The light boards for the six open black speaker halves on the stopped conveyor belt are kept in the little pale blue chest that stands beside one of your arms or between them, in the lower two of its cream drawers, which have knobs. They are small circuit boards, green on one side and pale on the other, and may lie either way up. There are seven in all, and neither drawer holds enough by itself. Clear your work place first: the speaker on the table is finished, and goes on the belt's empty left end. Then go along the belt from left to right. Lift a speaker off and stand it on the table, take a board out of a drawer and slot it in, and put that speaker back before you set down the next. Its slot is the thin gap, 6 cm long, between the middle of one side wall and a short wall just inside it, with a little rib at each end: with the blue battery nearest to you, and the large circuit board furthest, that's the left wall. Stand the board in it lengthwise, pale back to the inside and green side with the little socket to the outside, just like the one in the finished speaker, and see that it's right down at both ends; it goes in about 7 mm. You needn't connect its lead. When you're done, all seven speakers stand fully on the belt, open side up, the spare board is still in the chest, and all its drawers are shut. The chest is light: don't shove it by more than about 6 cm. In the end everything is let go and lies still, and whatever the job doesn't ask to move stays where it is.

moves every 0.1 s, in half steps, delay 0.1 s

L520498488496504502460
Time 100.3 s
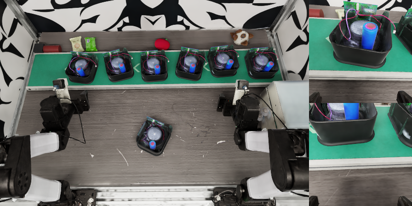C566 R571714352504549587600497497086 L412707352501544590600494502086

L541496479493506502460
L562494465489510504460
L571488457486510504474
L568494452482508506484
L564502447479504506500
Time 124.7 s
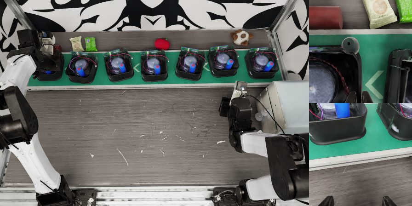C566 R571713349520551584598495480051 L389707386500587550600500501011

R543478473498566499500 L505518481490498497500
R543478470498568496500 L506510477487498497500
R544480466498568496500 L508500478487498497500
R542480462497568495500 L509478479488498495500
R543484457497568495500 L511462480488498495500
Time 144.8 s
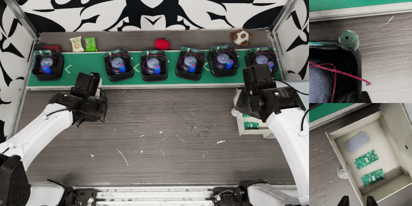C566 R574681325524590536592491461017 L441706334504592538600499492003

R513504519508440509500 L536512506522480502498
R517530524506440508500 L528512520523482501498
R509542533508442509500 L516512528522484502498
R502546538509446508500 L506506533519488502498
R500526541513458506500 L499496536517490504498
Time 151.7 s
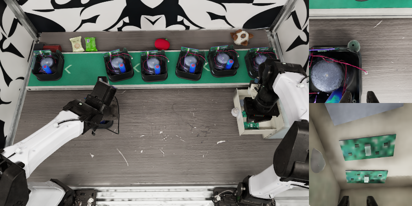C566 R580702319499598482600500494017 L448705334498589546600501501017

R512514510519496492500
R513514513521496494500
R512512517519496495500
R510508519517496496500
R510508516515496497500
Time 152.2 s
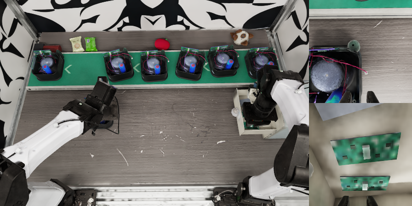C566 R581706318502599485600498495017 L448705334498589546600501501017

R510508513513498497500
R508506512511498499500
R507506514511496499500
R507506511511496499500
R507502511508496499500
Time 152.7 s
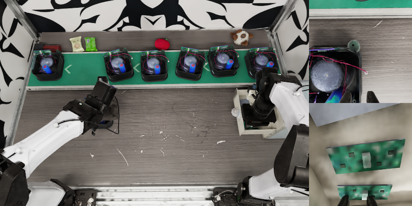C566 R581708318502599488600497495017 L448705334498589546600501501017

R507502511508498499500
R507502511507498498500
R507502511507498498500
R507502511508498499500
R507502511508498499500
R505500509506498499500
R504500511
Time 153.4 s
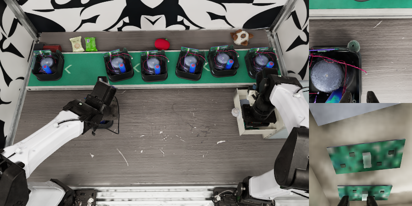C566 R581709318503599489600497496017 L448704334498589547600501501017

R502500510
R502500510
R502500507
R501500506
R499500507
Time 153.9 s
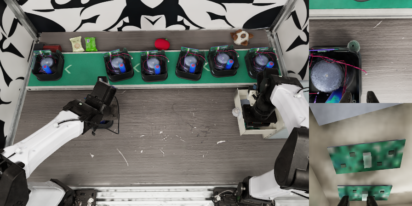C566 R582709318503599490600497496017 L448704334498589547600501501017

R499500507
R499500507503500500488
R499498507503500500488
R497498503502500501495
R496496499
R497496497
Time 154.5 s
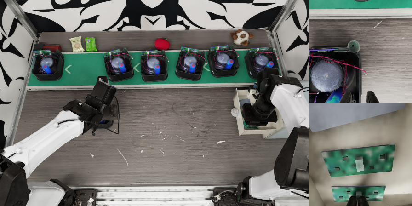C566 R582709319504600491600496496001 L448704334498589547600501501017

R497496497
R497498500499500502505
R497498500499500502505
R497498500
hold
R498500496
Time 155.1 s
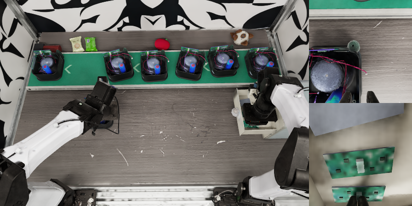C566 R582708319504600492600496496001 L448704334498588547600501501017

R498500496
R497500495
R497500495
R499500494
R499500494
R499500494
R499500494
R499500494
R499500494
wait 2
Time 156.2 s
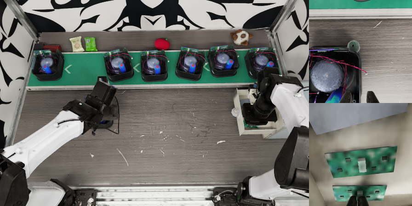C566 R582708319503600491600496496001 L448704334498588547600501501017

hold
hold
R500496500501500498514 L512500495503504505500
R500494500501500498514 L522500489504510511500
R501490498500500500508 L541500479509520520500
R503488500 L550500474513526526500
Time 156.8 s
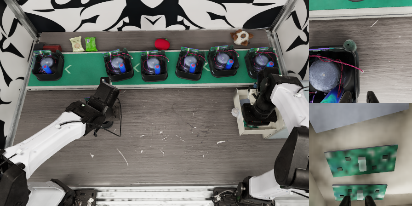C566 R582708319503600491600497496014 L451704333498588548600504497017

R501474506 L553502471515528533500
R498462512 L548506470515530535500
R498442519506500499500 L544510471515528538500
R498430519 L543508473515528541500
R496440515514496499500 L544506474517530542500
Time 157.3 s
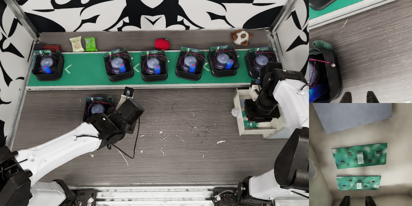C566 R582702321503600492600496496015 L465703326495582557595522477017

R495456512523492498500 L546500476518530541500
R494476508533486498500 L547498477520530539500
R496486515545482498500 L547498477518530541500
R498494524554480497500 L546498476518530541500
R501496534557480497500 L547498474520530542500
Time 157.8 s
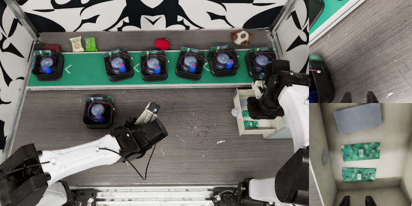C566 R582696322504600507600496501015 L478703319493573568580545460017

R503506547552482496500 L543500473519530544500
R505514553545486496500 L544500474519530544500
R505522553534490497500 L544500474519530546500
R506522549525494497500 L544500474519532546500
R505508541520496498500 L546500473519532546500
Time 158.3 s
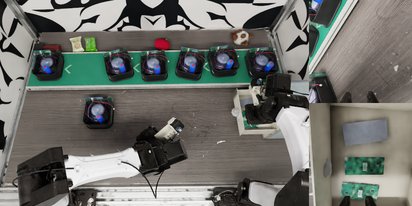C566 R581701325503596527600494508015 L492703313495564577558564451017

R505502532514498499500 L544502471519532546500
R504500521511498499500 L546502473520532545500
R503500515508498499500 L543502476519530544500
R503500513508498499500 L527502486515522535500
R501500511508498499500 L523502491514518530500
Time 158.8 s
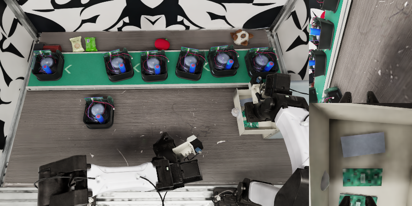C566 R582702328503595531599494509015 L504702306500555584531580448017

R502500510506500499500 L520502491514516527500
R501498508 L522504489513516526500
R501496506 L519506492509514523500
L515506491508512519500
L512506495507510516500
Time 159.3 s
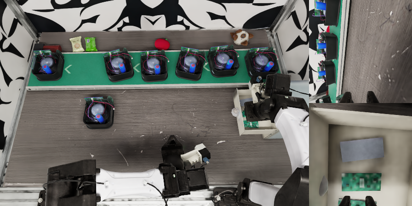C566 R582702329504594534599493509015 L510702304503550587515585450017

L512506495507508516500
L514508493507508516500
L514508493507508516500
L505510497507506514500
L500510500504502511500
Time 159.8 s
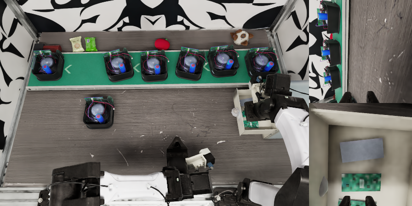C566 R582702329504594534599493509015 L513701302506547588507588452017

L496510502504500508500
L494510501504500508500
L494512501504500508500
L494512501502500507500
L494512501502500507500
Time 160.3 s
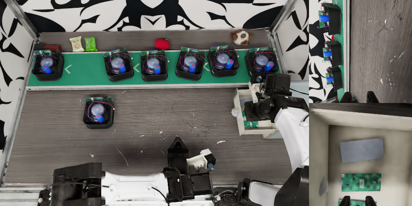C566 R582702329504594534599493509015 L514701302505546588505588453017

L494508501
L496504499
L496504499
L496504499
L496504499
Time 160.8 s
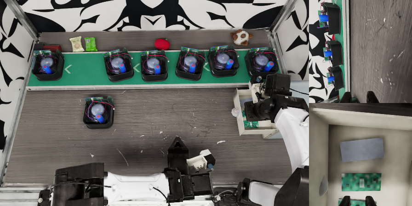C566 R582702329504594534599493509015 L513702302505546589504589454017

L496504499
L497504500
L496504499
L497504500
L497502500
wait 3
R500502503502500501505
R501504506500500503505
R498510509501498506500
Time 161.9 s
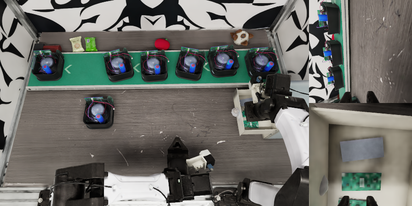C566 R582702329503594534599493509018 L513702302504546589503589454017

R500516513499498507500
R501522514501498506500
R503528513
R501524511
R502526507
